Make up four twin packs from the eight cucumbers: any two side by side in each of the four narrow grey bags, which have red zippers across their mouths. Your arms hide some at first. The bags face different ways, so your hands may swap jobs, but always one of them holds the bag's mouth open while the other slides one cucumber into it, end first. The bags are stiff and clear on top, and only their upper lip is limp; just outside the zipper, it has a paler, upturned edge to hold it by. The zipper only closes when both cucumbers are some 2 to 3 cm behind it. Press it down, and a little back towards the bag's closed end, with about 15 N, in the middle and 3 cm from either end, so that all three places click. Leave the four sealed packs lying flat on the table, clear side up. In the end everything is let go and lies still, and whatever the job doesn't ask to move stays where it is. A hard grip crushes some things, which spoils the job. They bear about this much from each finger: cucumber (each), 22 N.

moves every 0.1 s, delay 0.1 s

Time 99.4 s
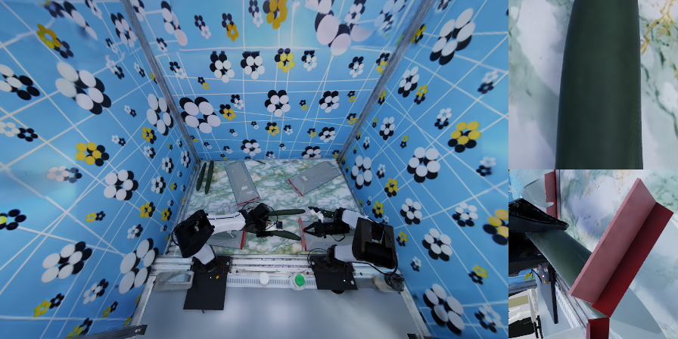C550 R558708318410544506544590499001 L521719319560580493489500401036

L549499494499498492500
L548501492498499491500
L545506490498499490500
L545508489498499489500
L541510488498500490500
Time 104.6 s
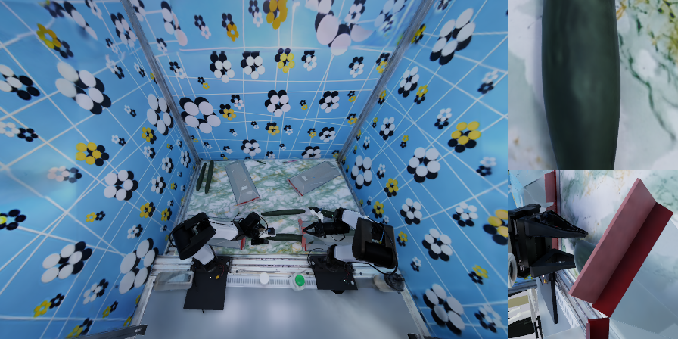C550 R558708318410544506544590499001 L511727314569572496496498400040

L502499503501499500495
L501499502501500499495
L501499501500500499495
L501498500500500499495
L500498500500501499495
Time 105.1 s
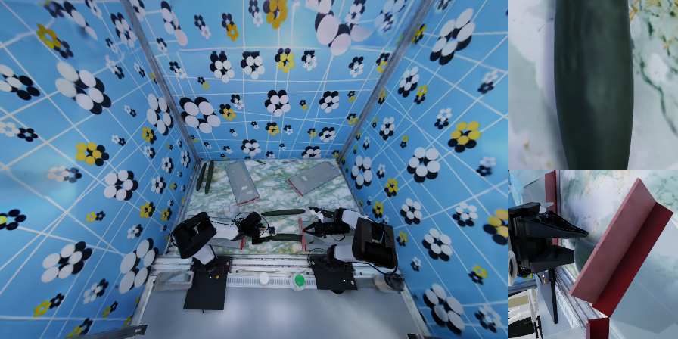C550 R558708318410544506544590499001 L511727314569572497497499400032

L500499500500501500495
L500499500500501500495
L500499499500500500495
L500499499500500500495
L500499499500500500495
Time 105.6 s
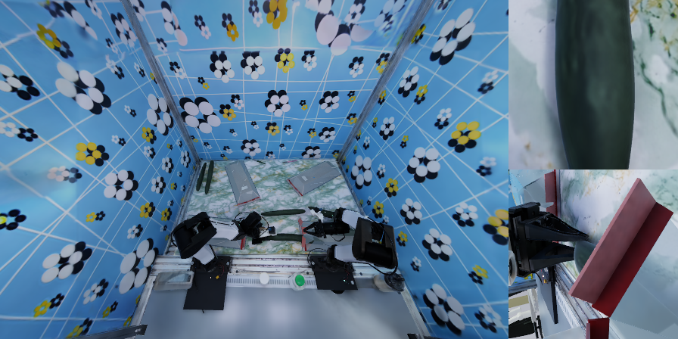C550 R558708318410544506544590499001 L511727315569572497497499400024

L500499499500500500495
L500499499500500500495
L500499499500500500495
L500499499500500500495
L500499500500500500507
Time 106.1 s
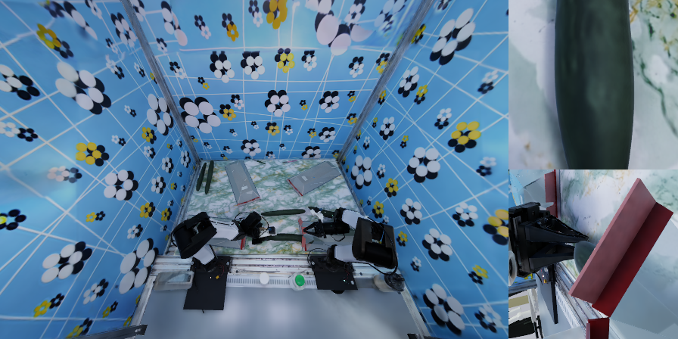C550 R558708318410544506544590499001 L511727314569572497497499400021

L514490502500500494500
L528480504501499489500
L541475507502500483500
L551472510503500477500
L551475512502499475500
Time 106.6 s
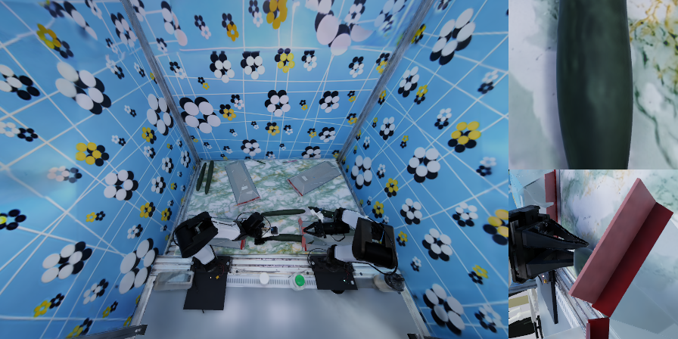C550 R558708318410544506544590499001 L519725315576565497497499400021

L549476510502500475500
L550475507502500474500
L552472506502500473500
L554472503501500473500
L555473502501500473500
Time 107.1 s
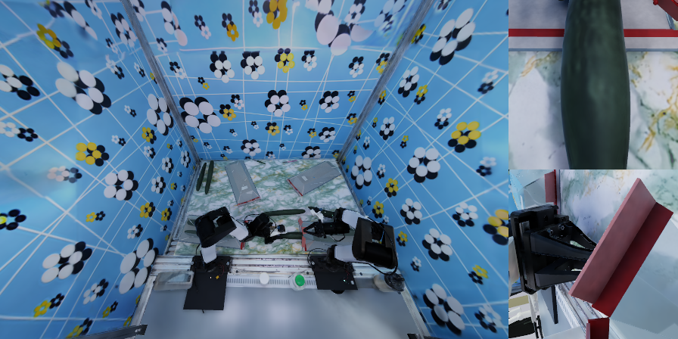C550 R558708318410544506544590499001 L535724315587549497497498400021

L555475500501500473500
L553479499501500475500
L550482499501499478500
L548485500501498480500
L547486502501498483500
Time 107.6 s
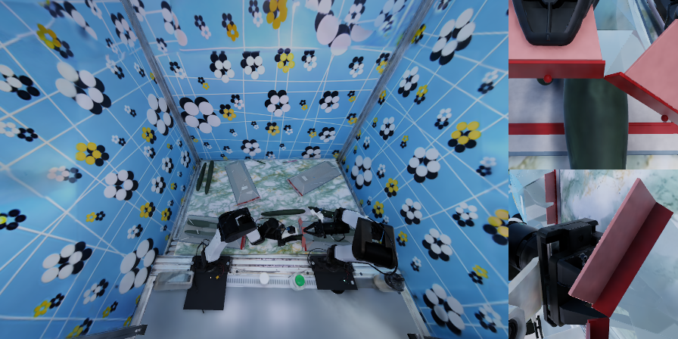C550 R558708318410544506544590499001 L554725313595532494495497400021

L545489502501498485500
L540489503501498487500
L536491503501498488500
L532492502501498489500
L532492501501499490500
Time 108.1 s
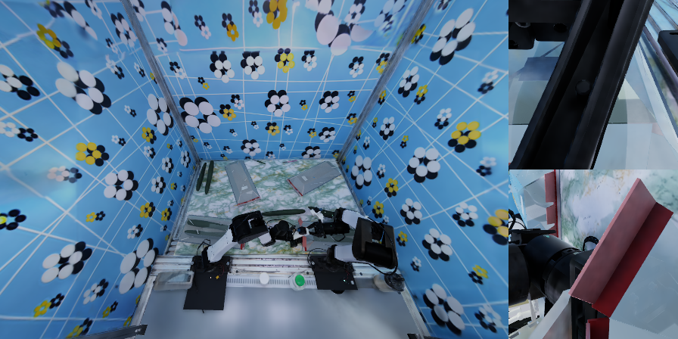C550 R558708318410544506544590499001 L569724313597523494494497400021

L521492501501499491500
L512494501501499493500
L505496501501499495500
L505496501501499495500
L505496501501499495500
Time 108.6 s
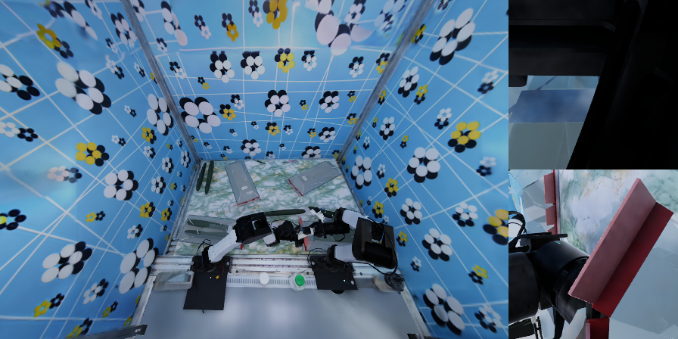C550 R559708318410544507544590499001 L573724313598519494494498400021

L504496501501499495500
L504496501501499496500
L504496500501499497500
L504496500500499497500
L503496500500499497500
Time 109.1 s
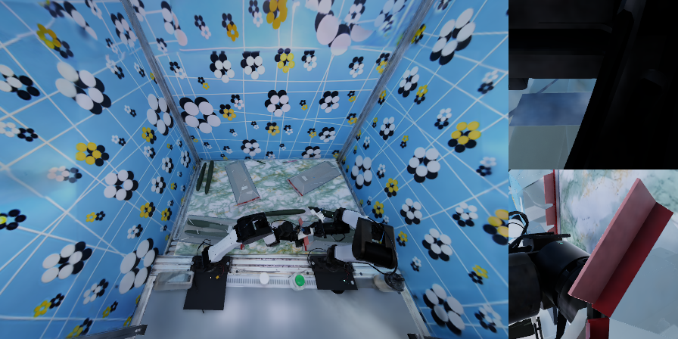C550 R559708318410544507544590499001 L573724313598518494494498400021

L503497500
L503497500500499497514
L503497500501500498507
L503497501
L502497504
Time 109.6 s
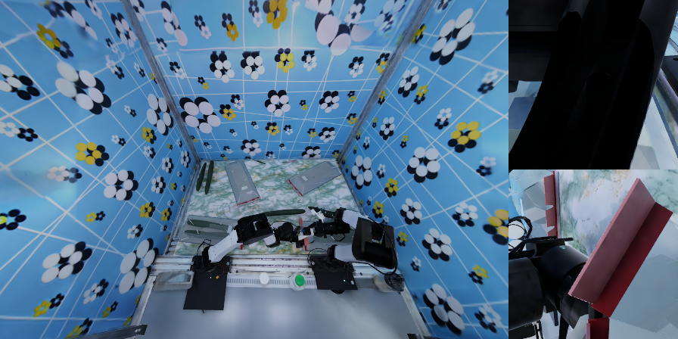C550 R559708318410544507544590499001 L574723312598516494495498400028

L501498503
L501498503
L501498503
L485502502501500503500
L469505502501501507500
L447510502501501514500
L433513501500502520500
